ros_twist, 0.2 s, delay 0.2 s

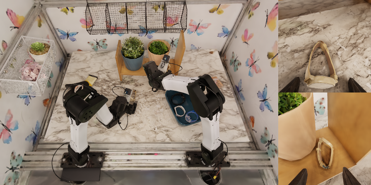R 471 -124 135, 81 -38 -45, -45 -89 -7, 51. L 335 78 15, 78 -37 -50, -43 -90 1, 71. Camera -178 9 883, 55 2 -83, 0 -100 -2

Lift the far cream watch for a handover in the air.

right_twist: {linear: {x: 0.000, y: 0.002, z: 0.007}, angular: {x: 0.00, y: 0.00, z: 0.00}}
right_gripper: {position: 0.051}
left_twist: {linear: {x: 0.001, y: -0.001, z: -0.002}, angular: {x: 0.00, y: 0.00, z: 0.00}}
left_gripper: {position: 0.072}
